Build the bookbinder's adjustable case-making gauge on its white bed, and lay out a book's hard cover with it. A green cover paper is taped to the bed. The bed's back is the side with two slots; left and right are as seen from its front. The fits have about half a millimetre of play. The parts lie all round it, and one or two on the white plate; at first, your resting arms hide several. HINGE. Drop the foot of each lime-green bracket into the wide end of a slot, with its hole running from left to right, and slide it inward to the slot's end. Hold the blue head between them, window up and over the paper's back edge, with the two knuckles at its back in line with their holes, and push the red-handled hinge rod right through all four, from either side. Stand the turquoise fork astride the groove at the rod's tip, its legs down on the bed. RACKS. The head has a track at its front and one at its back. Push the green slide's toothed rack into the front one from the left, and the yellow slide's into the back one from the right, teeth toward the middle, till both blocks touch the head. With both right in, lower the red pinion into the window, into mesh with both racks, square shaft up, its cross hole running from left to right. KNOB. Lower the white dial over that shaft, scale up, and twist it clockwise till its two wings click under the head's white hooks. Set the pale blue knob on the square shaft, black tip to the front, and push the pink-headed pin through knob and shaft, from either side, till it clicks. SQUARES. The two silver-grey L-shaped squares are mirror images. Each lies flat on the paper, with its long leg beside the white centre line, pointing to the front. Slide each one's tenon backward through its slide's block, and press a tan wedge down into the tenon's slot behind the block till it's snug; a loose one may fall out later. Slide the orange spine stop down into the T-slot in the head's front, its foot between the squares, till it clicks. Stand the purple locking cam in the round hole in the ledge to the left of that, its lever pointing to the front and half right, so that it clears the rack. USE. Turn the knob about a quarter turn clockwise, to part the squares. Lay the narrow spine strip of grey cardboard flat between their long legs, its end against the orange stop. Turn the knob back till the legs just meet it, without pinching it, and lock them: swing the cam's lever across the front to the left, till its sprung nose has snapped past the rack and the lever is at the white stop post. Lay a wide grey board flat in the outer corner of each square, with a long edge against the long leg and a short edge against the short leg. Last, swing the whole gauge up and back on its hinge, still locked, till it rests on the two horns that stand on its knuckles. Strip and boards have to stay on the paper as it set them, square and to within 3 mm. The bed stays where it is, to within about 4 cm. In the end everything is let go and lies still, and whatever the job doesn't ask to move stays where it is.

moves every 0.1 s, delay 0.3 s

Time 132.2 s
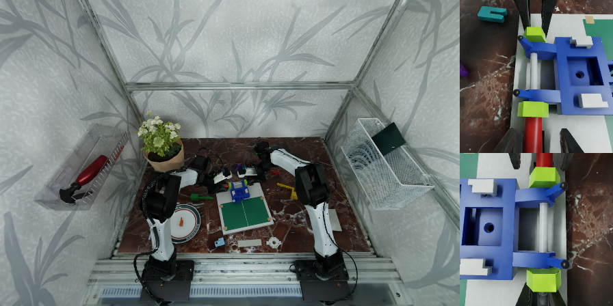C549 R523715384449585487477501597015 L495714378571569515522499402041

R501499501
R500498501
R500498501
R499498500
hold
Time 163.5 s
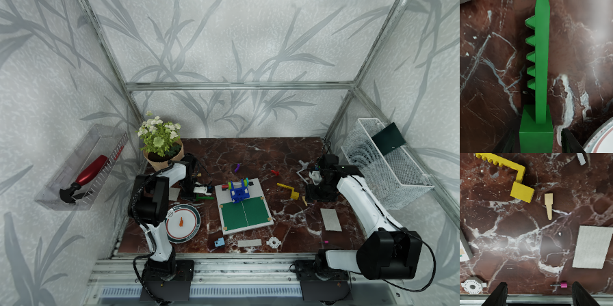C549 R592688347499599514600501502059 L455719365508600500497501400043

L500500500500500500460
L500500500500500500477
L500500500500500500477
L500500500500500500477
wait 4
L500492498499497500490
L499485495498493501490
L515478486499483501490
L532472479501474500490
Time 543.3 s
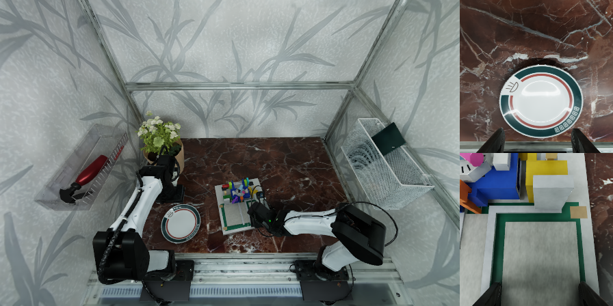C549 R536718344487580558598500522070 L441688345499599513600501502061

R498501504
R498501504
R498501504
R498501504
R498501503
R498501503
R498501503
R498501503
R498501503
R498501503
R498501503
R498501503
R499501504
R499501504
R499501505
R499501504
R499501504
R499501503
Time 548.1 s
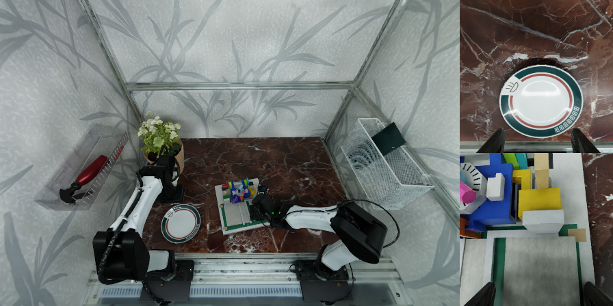C549 R536717351479580557597511521081 L441688345499599513600501502061

R500499498500500503500
R500499498500500503500
R500499498500500503500
R500499498
R500499498
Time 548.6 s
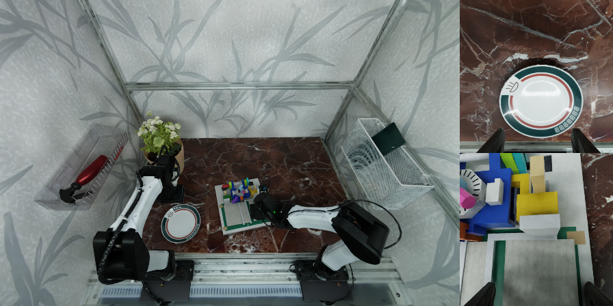C549 R536717351477579556597513521081 L441688345499599513600501502061

R500499498
R500500498
hold
hold
R500501498
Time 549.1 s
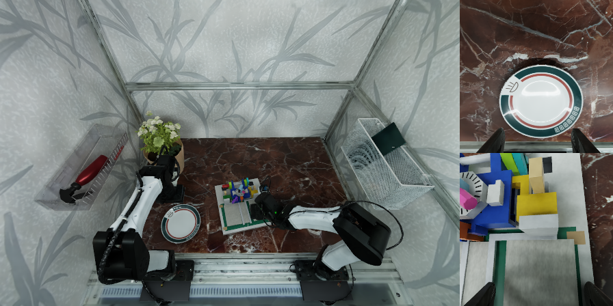C549 R536716351475579557597515521081 L441688345499599513600501502061

R500503498499500501500
R499503498
R499503497
R496503497
R494503497
R492503497
R490503496
R487503496
R486503497
R486502498
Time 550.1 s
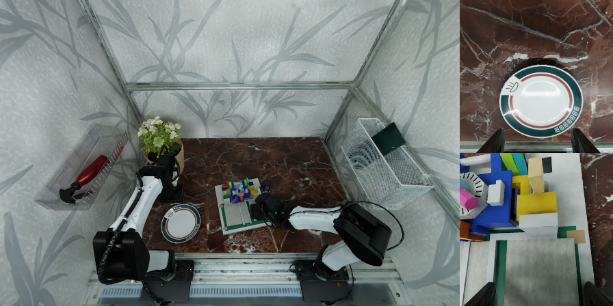C549 R536716351475578557597516520081 L441688345499599513600501502061

R486502498
R487502498
R487502498
R488502498
R488502498
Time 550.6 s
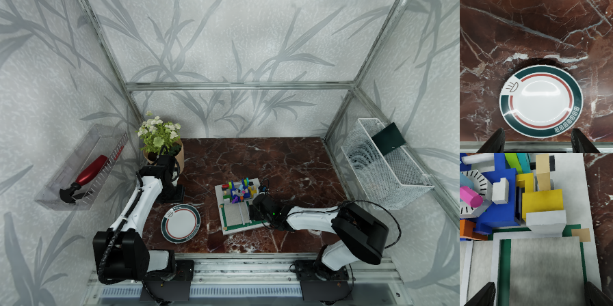C549 R534716350477578558597514519081 L441688345499599513600501502061

R489502498
R489502498
R490502498
R492502498
R492502498
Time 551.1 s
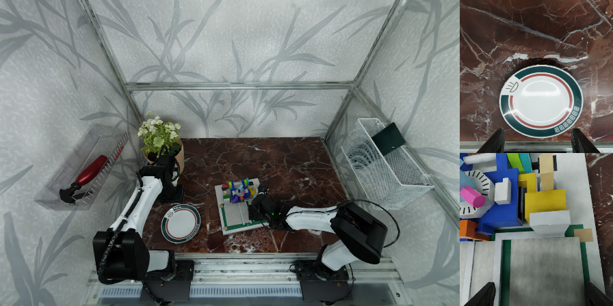C549 R533716350477578558597514519081 L441688345499599513600501502061

R493502498
R494502498
R494502498
R495502498
R495502498
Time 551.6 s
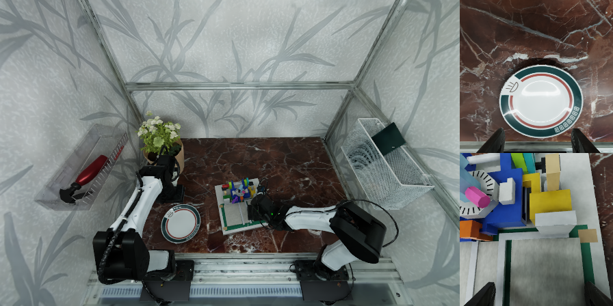C549 R533716350477578557597515519081 L441688345499599513600501502061

R495502498
R496502499
R496502499
R497502499
R497502499
R498502498
R498502498
R498502498
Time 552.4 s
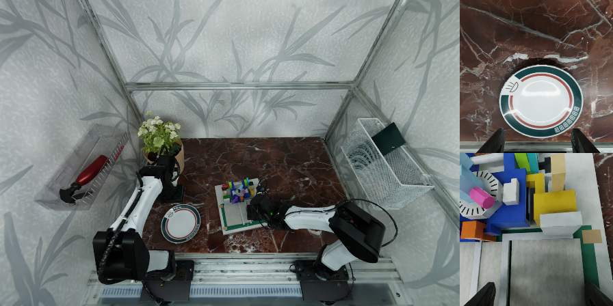C549 R532716350476578557597516520081 L441688345499599513600501502061

R498502498
R498502498
R498502498
R498502498
R498502498
R497502498
R497502498
R496502498
R496502498
R496502498
R497502498
R498502498
R498502498
R498502498
R498502498
R498502498
R498502498
R498502498
R498502498
R498502498
R498502498
R498502498
R498502498
R498502498
R502501497498498498500
R506499496498498497500
R514499489493497494500
R523498483490496491500
R531486479477495485500
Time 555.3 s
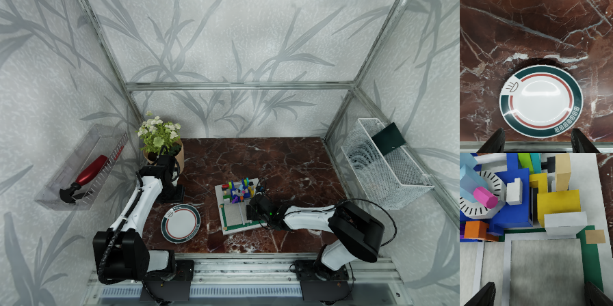C549 R531716350476579557597516520081 L441688345499599513600501502061

R538475480467495479500
R531457496461496477500
R524448508460495477500
R514459524464495479461
R509470535469495482461
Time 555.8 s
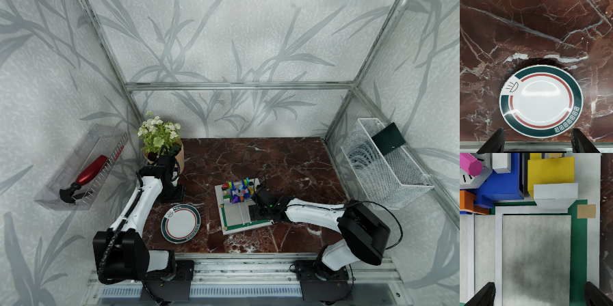C549 R535712346482592534597511521081 L441688345499599513600501502061

R508491529483496488478
R508505521495497493500
R514505504500497495500
R511499505503497496500
R510497507504498497500
